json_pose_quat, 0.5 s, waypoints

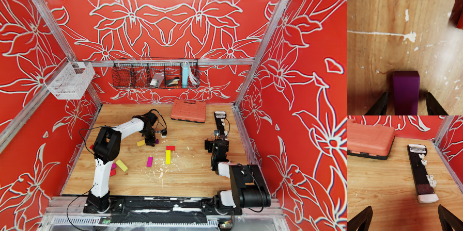R 353 -324 86, 88 -17 -44, -11 -98 15, 93. L 381 88 15, 2 -14 -99, -98 -21 1, 52. Camera -121 -82 899, 64 3 -77, 1 -100 -2
{"right": {"position": [0.353, -0.324, 0.086], "rotation": [0.092, 0.848, -0.009, 0.521], "gripper": 0.093}, "left": {"position": [0.381, 0.088, 0.015], "rotation": [0.046, 0.775, -0.628, 0.052], "gripper": 0.052}}

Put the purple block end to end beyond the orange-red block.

{"left": {"position": [0.381, 0.088, 0.016], "rotation": [0.046, 0.775, -0.628, 0.053], "gripper": 0.015}}
